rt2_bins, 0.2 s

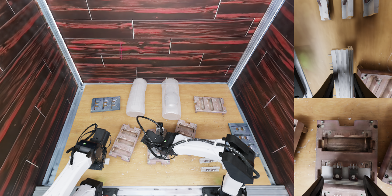R 227 1 70, 45 6 -89, 2 -100 -6, 62. L 141 298 84, 15 14 -98, 99 -9 13, 28. Camera -111 57 890, 63 0 -78, 0 -100 -1

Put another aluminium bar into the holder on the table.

0 138 124 146 164 153 122 77 149 99 149 122 84 89 255
